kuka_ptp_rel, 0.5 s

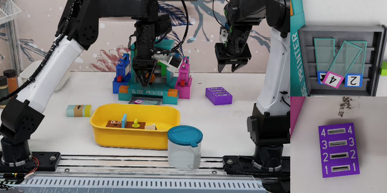R joints 6 83 62 -37 1 0, 362 -268 140, 53 5 -85, 10 -100 0, 43. L joints -43 135 130 -84 -1 58, 347 -2 100, 3 -1 -100, -98 18 -3, 37. Camera -704 -27 467, 93 2 -37, 3 -100 0

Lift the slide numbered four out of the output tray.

R: GRIP(41.6)
L: PTP_REL {A1 0.05, A2 0.03, A3 0.15, A4 -0.13, A5 0.00, A6 0.02}
L: GRIP(36.5)
